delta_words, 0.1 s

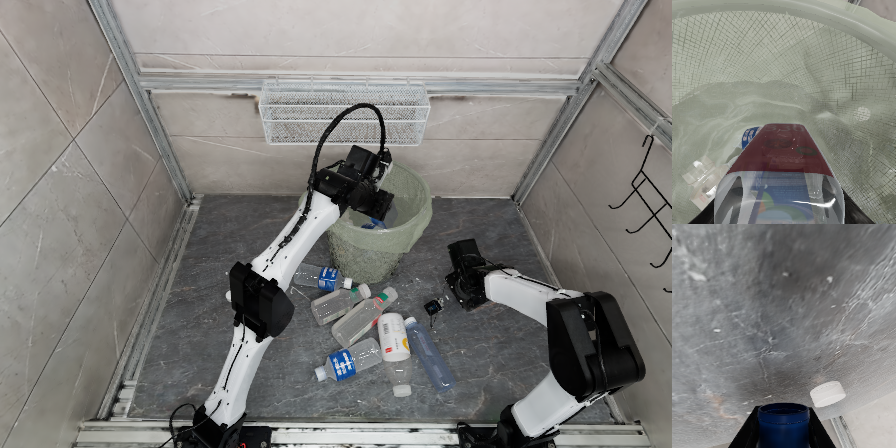R 360 835 473, 24 88 40, -48 -25 84, 30. L 113 624 602, 47 72 52, 80 -10 -59, 55. Camera 874, 1 76 65, 100 -1 0

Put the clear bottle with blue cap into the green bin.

R right 11 down 10 near 2 tipnear 1 cw 1 tipright 3 close 30 L right 1 down 10 away 11 tipaway 1 tipleft 1 close 40
